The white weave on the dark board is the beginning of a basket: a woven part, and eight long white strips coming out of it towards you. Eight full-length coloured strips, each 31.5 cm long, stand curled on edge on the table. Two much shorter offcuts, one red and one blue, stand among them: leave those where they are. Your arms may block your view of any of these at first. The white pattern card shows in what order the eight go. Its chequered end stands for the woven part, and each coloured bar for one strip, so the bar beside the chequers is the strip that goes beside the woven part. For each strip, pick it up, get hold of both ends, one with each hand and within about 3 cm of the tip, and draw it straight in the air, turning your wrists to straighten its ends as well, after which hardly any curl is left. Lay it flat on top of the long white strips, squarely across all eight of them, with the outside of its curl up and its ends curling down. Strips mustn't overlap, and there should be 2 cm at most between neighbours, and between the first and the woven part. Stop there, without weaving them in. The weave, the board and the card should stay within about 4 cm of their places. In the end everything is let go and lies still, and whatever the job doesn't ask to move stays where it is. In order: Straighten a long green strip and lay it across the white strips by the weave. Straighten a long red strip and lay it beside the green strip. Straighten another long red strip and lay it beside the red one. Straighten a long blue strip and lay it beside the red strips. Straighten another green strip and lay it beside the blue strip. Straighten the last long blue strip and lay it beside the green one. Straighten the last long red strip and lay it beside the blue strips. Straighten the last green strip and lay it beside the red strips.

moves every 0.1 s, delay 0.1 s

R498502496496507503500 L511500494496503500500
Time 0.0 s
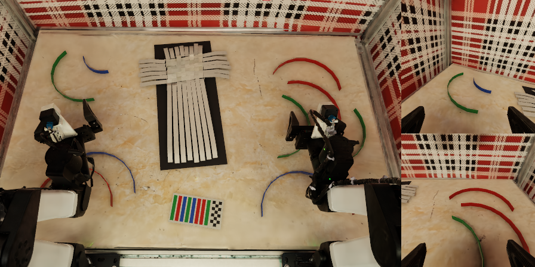C567 R577691348499525597600500501096 L415678344469503595595492531096

R496504491493514506500 L522500488491506501500
R495504489491519508500 L533499481487509501500
R500502489492522508500 L537502477484510501500
R507503491492522507500 L532514478480508502500
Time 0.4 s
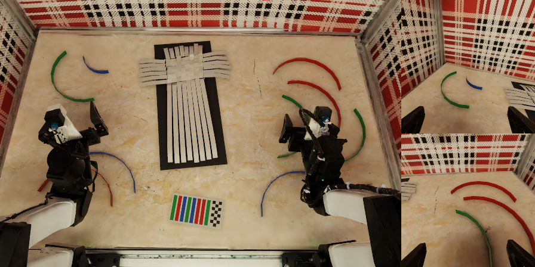C567 R572693345507532594599505491096 L425672340478506597597493522096

R508504491492523507500 L531523477477508503500
R507503490492523508500 L531523478475508503500
R505501490493521507500 L530514480479507503500
R505501489493522507492 L530507479480507502493
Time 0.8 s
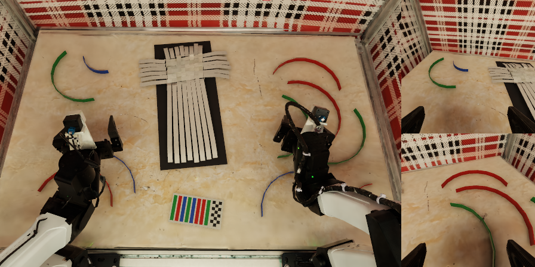C567 R572695343520542589596510474096 L437676332490524597599499510096

R505502487492523507492 L530509477480507503493
R505502488493521507495 L527508477481506503500
R505502486493522506487 L528507476481506503488
R505503485492522506488 L528505475481506503488
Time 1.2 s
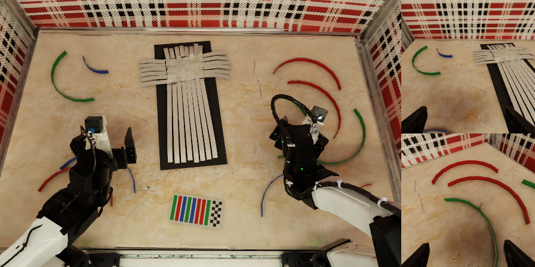C567 R571696340531550581589513457083 L449677326500541591600503499084

R504502485492521505493 L526502477483505502494
R504505485491521505487 L526502476483505502488
R505508482490522505487 L526503475483506503488
R505508481490520504493 L525502476484506502494
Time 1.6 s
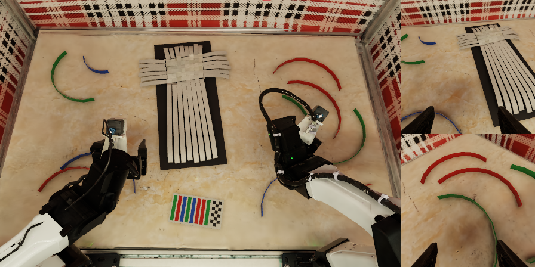C567 R569697338540559570579517441065 L460678319509556583599504487067

R505507481491520503488 L527500476484506502488
R505506480491521503488 L529500476483506502489
R504506482491520502493 L530500476484507501494
R503505481490521503487 L527500477485507501488
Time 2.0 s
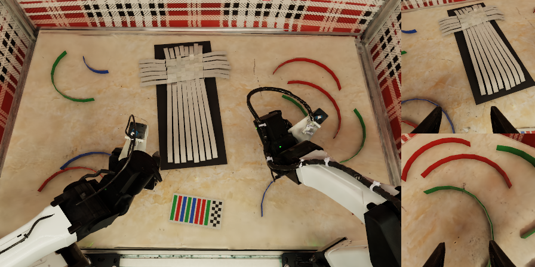C567 R567699335546568557567516427053 L471678312514568572597504477056

R504505480490520503488 L523500478486506501488
R503504480491518502493 L519499482488505500493
R501506477489519504490 L511498488492502500490
R499508476487521505490 L504497493495500499491
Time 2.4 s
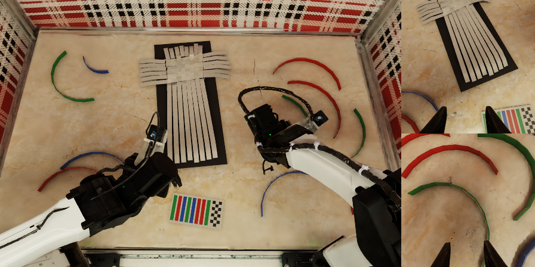C567 R567700332551574543552514416036 L478678307518576563595503470040

R499509477487522506494 L501497496497500499495
R500509477487521505500 L501495498
R502508476487519504500 L501494499
R503506478488517503500 L501494499
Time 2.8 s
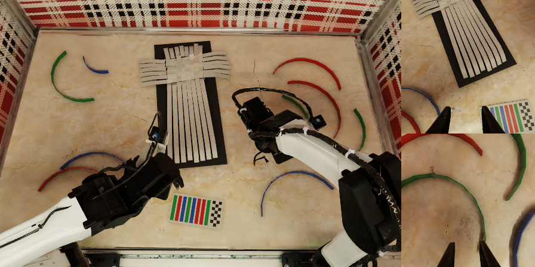C567 R564703330550582527534510406031 L478679306517577561595502470035

R503506480489516503500 L501494500
R505506482489516502500 L501496500
R506505484489514501500 L500497500
R506502486491510500500
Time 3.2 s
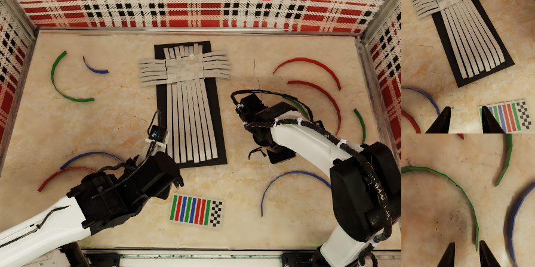C567 R562706327548587514520505402031 L478678306518577561595501470035

R507499487493506498500
R507498488495504497500
R508497490495502496500
R508497491496502496500
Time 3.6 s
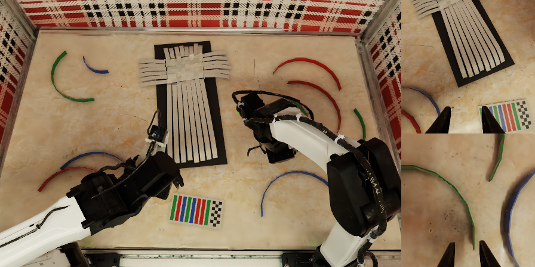C567 R562706326547588510516503401031 L478678306518578561595501470035

R507497492496501497500
R505498495497501497500
R504498497
R502499499
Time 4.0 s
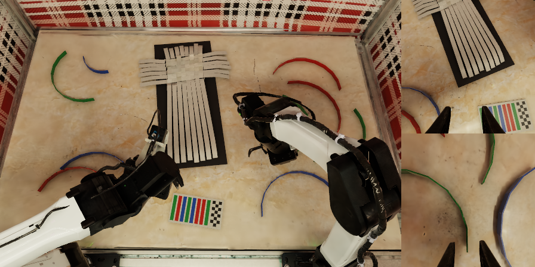C567 R564706324549587506514499401031 L478678306518577561595501470035

hold
hold
hold
hold
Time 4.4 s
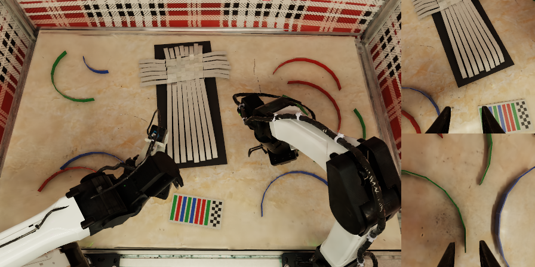C567 R564706324549587506514498401031 L478677306518577561595501470035

R499508501
R497517501
R496522501
R495525501
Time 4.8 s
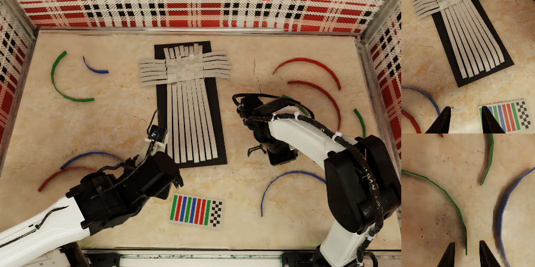C567 R564709324550586505514498401031 L478677306518577561595501470035

R496521501
R495517502502499501500
R496511501502499501483
R496507500502498501483
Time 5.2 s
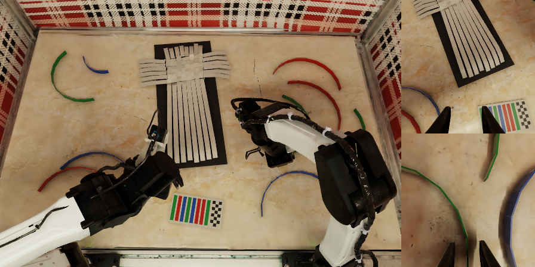C567 R564713324550586505513498401023 L478677306518577561595501470035

R496505499501498501491
R497504499
R497503499
R497503499
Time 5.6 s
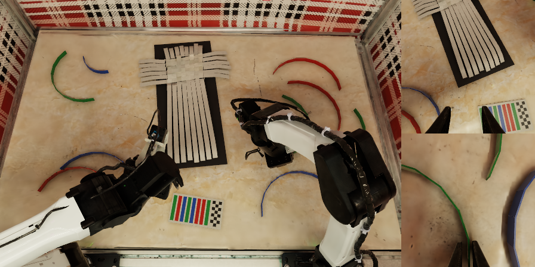C567 R564714324550586506513499401014 L478677306518577561595501470035

R497502498500499500486
R497501499500499500486
hold
hold
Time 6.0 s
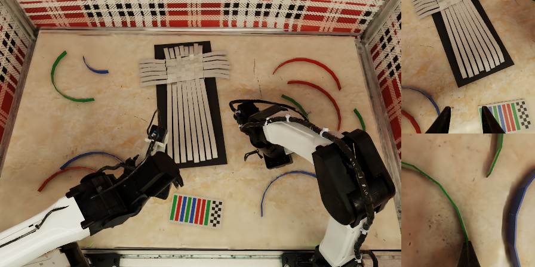C567 R563714324550586506515499401000 L478677306518577561595501470035

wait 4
R500487500502500501500
R500474500505500501500
R500460500507499501500
R501447500510498502500
R501446500510498502500
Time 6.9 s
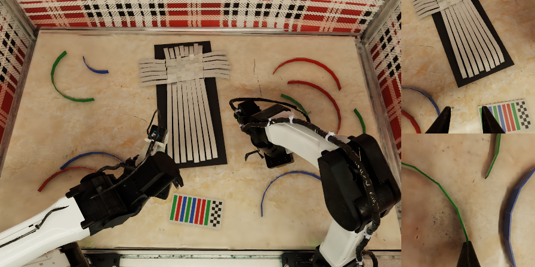C567 R562708324548587511516504401001 L478677306518577561595501470035

R501453501507490501500
R500461501504483500500
R497467499502476499500
R496470497500473499500
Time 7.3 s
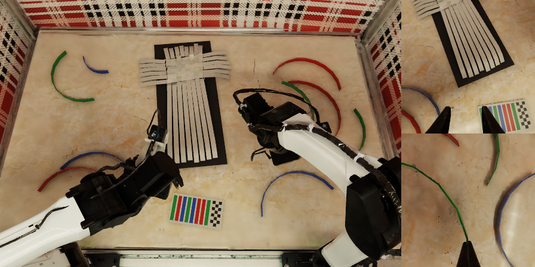C567 R562696324545587522527510404001 L478677306518577561595501470035

R492474496500471499500
R488476497501471499500
R483481495501470500500
R480485495501470500500
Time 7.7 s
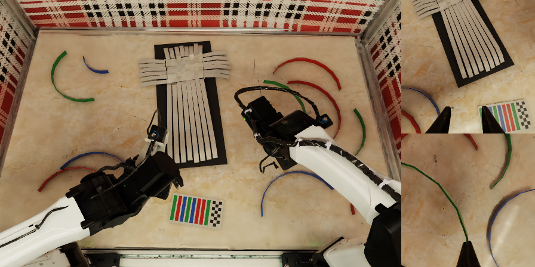C567 R560690322539587531550509414001 L478677306518577561595501470035

R478489494502470501500
R476492494502470502500
R474493493501471503500
R472493495502471504500
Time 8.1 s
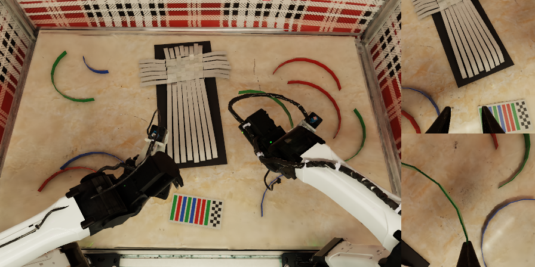C567 R554688318530586541575505434001 L478677306518577561595501470035

R471494495502471504500
R471495494502470505500
R470494494502470505500
R469493494502470506500
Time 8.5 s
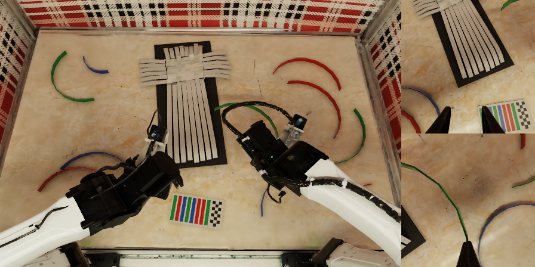C567 R548689314517587546590505457001 L478677306518577561595501470035

R468493494502470506500 L500499500
R468493493502470506500
R467492493502469506500 L500498500500501500500
R466492493502469506500
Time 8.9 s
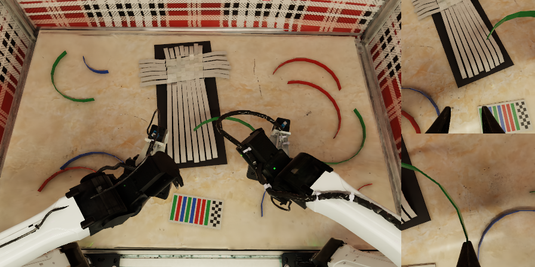C567 R542689311504588547599505484001 L478677306518577561595501470035

R467491493502470506500
R470491494502473506500 L500499499
R473491495502477507500
R478490498503484507500
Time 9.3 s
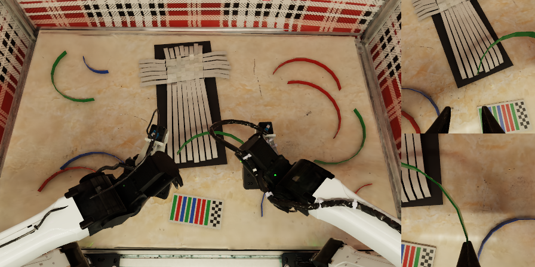C567 R536690308492589545600504509001 L478677306519577561595500470035

R480490498503486507500
R480490499503487507500 L499500499499501501500
R480490498503486507500
R479490498503486508500
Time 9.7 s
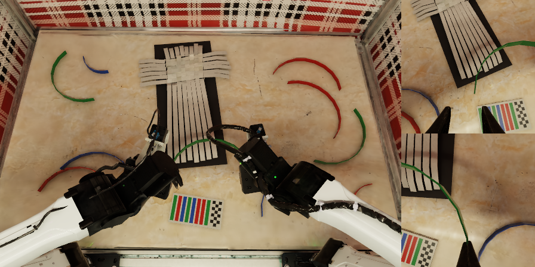C567 R533690307487589543598504520001 L479676305520577561595500469035

R479490498503486508500
R482489499503489508500
R484488501503492508500
R486488502503495508500
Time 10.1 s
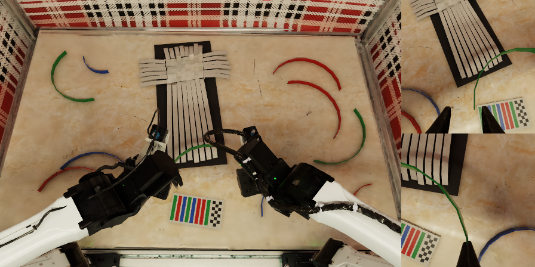C567 R531690305483589541596505529001 L478676305519577560595501468035

R487488502503496507500
R487488503503497508500
R488488503503497508500
R489489503503498507500
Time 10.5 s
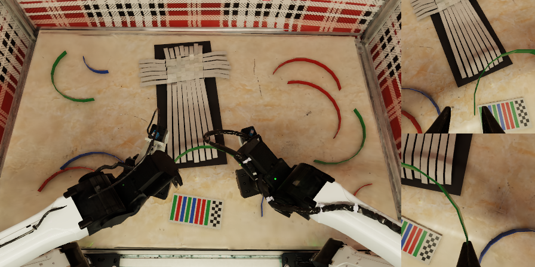C567 R530689305480589541595507531001 L478676305519577560595501469035

R493492503502499505500
R496496502
R498498501
hold
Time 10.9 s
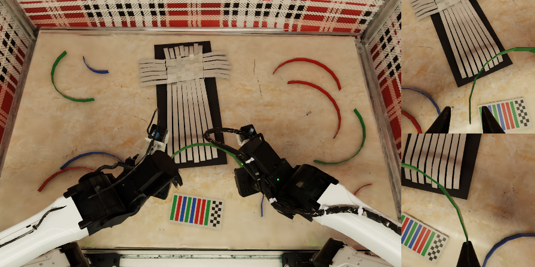C567 R528688306475587543594511532001 L478676305519577560595501469035

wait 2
L502508497500500502500
L503515494500500503500
L502522494499500504500
L499528495499499505500
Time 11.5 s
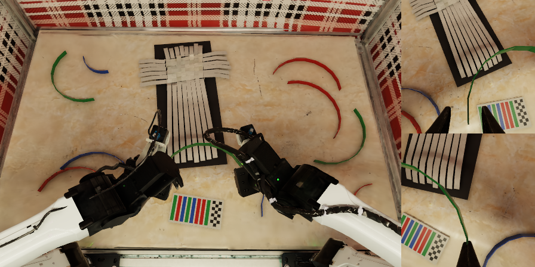C567 R528688306475587543594511532001 L479678304520578560594501467035

L497526498499497505500
L498521499500497504500
L499514501501498502479
L498511500501498502479
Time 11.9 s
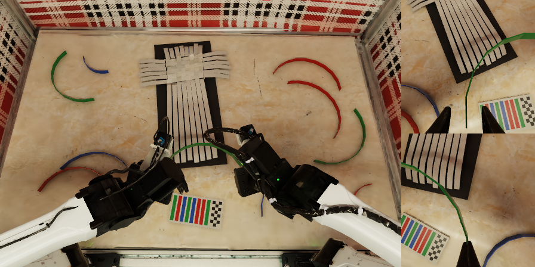C567 R528688306475587543594511532001 L479683304517580558595504468025

L498509500501498502489
L497508500
L497508500
L497508500
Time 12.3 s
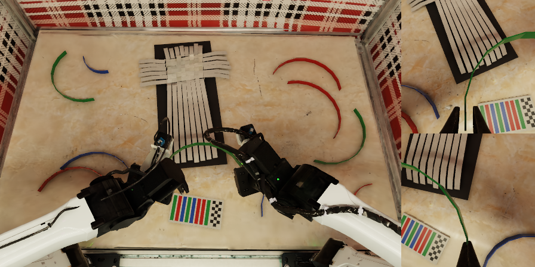C567 R528687306475587543594511532001 L479683304516579559595504468015

L498507500501499502486
L499505500501499501486
hold
hold
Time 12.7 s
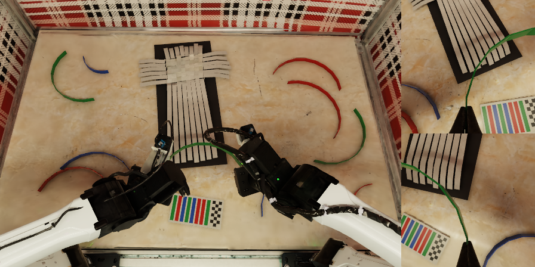C567 R528687306475587543594511532001 L478685304514579560595506469001

hold
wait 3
R506502501501491498500 L493502500500508500500
R512504501502483497500 L487504501500517501500
R514506500502476497500 L484504500499524500500
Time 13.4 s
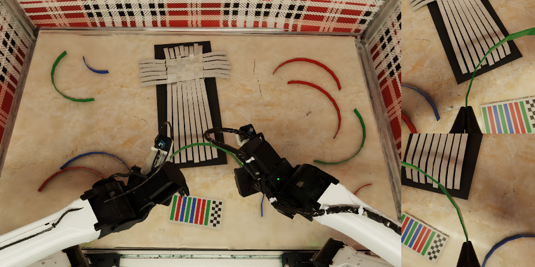C567 R528687306474587541592510537001 L477686304518578560594505466001

R516509499503473496500 L485505498498529502500
R515512497503470494500 L487509495498532504500
R514515496503469493500 L489512493497533505500
R513515495503469493500 L490513492497533505500
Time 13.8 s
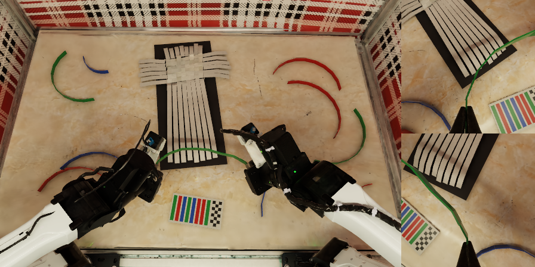C567 R532687308464586537579507560001 L473686306534577555583503445001

R512514495503469493500 L491512492498533505500
R510514494503469494500 L492512491498534504500
R509514494502469494500 L493513490498534504500
R508516493501469494500 L494515489498534505500
